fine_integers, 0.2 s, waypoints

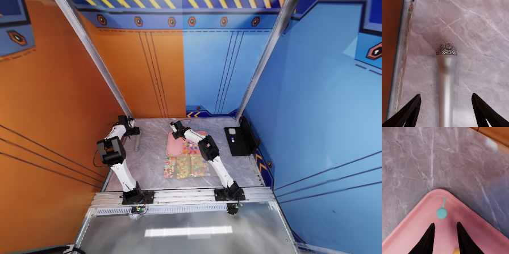R 502 88 50, 51 43 -75, 63 -77 -1, 32. L 491 443 101, 47 6 -88, 13 -99 1, 72. Camera -130 -42 892, 65 -2 -76, -3 -100 0
50233,8763,5042,-25687,-9131,-9643,3235,49076,44333,10136,-30142,-1985,-7664,7228

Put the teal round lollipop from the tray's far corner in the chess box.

50552,9824,5595,-25781,-8954,-9947,3156,49088,44337,10160,-30121,-1987,-7690,7158
